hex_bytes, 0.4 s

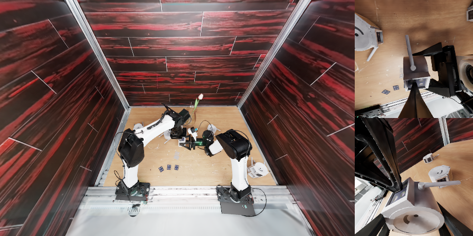R 34 713 352, -99 9 7, 10 53 84, 72. L 20 662 350, 20 98 -1, 98 -20 -10, 0. Camera 795, 0 78 63, 100 1 0

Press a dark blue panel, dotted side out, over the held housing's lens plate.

7E58097FC801808813ABD7ED8057E78357E7806FFF
